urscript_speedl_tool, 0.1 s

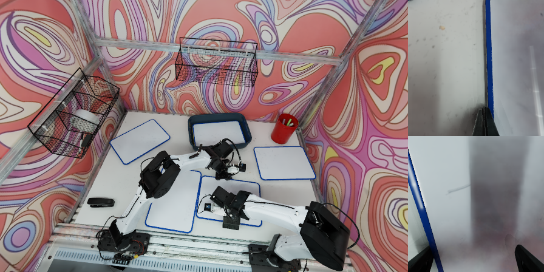R 141 857 256, 4 97 23, 13 -24 96, 90. L 154 866 430, 53 85 -3, -13 4 -99, 0. Camera 881, 2 78 63, 100 -3 0

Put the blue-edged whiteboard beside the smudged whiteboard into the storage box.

speedl(in_tool([-0.003, 0.001, -0.042, -0.34, -0.01, 0.00]), a=5) # right
rq_move(20) # right
speedl(in_tool([-0.004, -0.001, 0.008, 0.00, 0.00, 0.00]), a=5) # left
rq_move(255) # left
